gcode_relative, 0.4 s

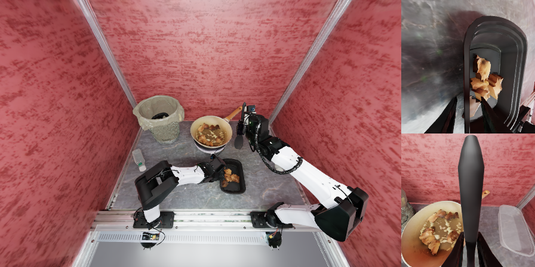R 417 -160 328, 94 3 -34, 4 -100 2, 17. L 227 -63 40, 26 -51 -82, -5 -86 51, 33. Camera -55 70 798, 63 -1 -77, 0 -100 1

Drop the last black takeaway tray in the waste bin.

T1 G91 G1 X0.0 Y0.0 Z0.0 A0.0 B0.0 C0.0 S0.0
T2 G91 G1 X-0.2 Y0.8 Z-0.1 A-0.1 B-0.1 C-0.2 S0.0
